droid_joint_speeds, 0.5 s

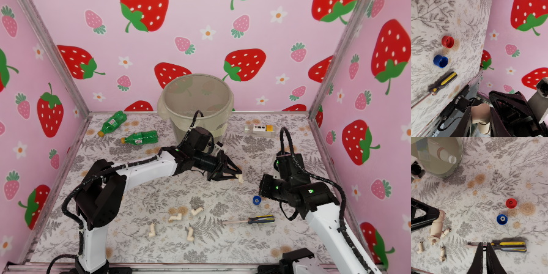R joints 13 51 47 -50 -7 28, 231 -231 171, 54 25 -81, -12 -92 -36, 7. L joints -44 115 84 -8 48 -71, 285 -146 167, -14 -90 -41, 14 -43 89, 22. Camera -146 -43 875, 64 0 -76, -1 -100 -1

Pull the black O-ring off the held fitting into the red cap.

[-0.25, 0.59, -0.32, 0.79, 0.06, -0.88, 0.97, 0.00, 0.00, 0.00, 0.00, 0.00, 0.00, 0.87]
